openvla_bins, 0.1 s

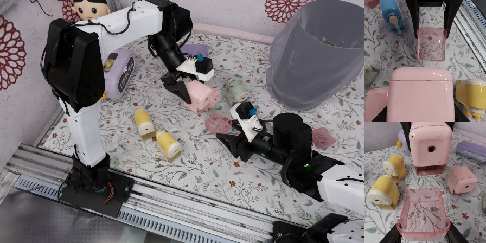R 124 25 645, -68 -29 67, 68 -61 41, 54. L 34 -81 662, 51 76 40, -65 65 -40, 55. Camera 695, -2 -53 -85

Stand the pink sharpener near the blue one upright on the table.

128 128 128 128 127 128 93 128 128 128 128 128 127 84
